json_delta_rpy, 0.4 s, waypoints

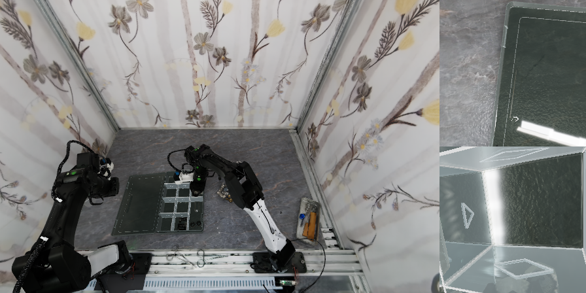R 287 41 40, -32 23 -92, 94 -7 -34, 23. L 238 365 162, 32 5 -95, 16 -99 0, 20. Camera -130 -74 887, 64 0 -77, -1 -100 0

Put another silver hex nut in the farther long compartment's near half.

{"right": {"position": {"x": -2.1, "y": 2.2, "z": 0.9}, "rotation": {"roll": 0.5, "pitch": 0.3, "yaw": 0.3}, "grip": 0.00}, "left": {"position": {"x": 0.0, "y": 0.2, "z": 0.5}, "rotation": {"roll": 0.1, "pitch": 0.8, "yaw": -0.4}, "grip": 0.21}}
